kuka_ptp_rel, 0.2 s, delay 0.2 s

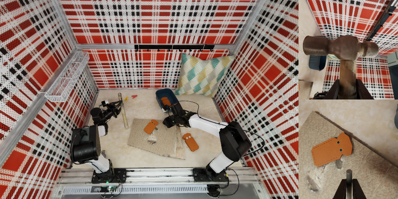R joints 33 95 59 -21 -12 8, 322 -52 94, 32 47 -82, 52 -81 -26, 8. L joints 13 93 32 61 54 -96, 401 257 220, 76 -65 1, 5 8 100, 21. Camera -123 75 884, 64 -1 -76, -1 -100 1

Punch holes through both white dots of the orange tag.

R: PTP_REL {A1 0.37, A2 5.91, A3 5.03, A4 -6.82, A5 1.62, A6 5.34}
R: GRIP(0.0)
L: PTP_REL {A1 -0.03, A2 0.09, A3 0.01, A4 0.03, A5 -0.03, A6 -0.01}
L: GRIP(0.0)
